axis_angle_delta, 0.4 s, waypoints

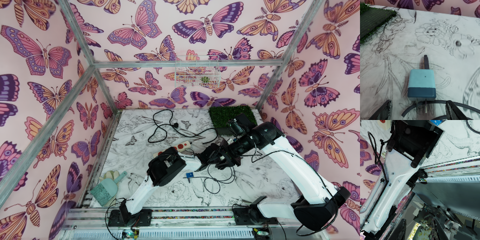R 156 -88 282, -15 67 -73, -58 -65 -49, 30. L 292 -230 40, 26 -85 -45, -96 -29 0, 61. Camera -121 60 871, 66 0 -75, -1 -100 0

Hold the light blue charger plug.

right position: 0.1 0.0 0.0; rotation: -0.82 -0.57 -0.09 0.4; gripper: 3.1
left position: 0.4 -1.4 -1.4; rotation: -0.82 -0.28 0.50 0.7; gripper: 6.2
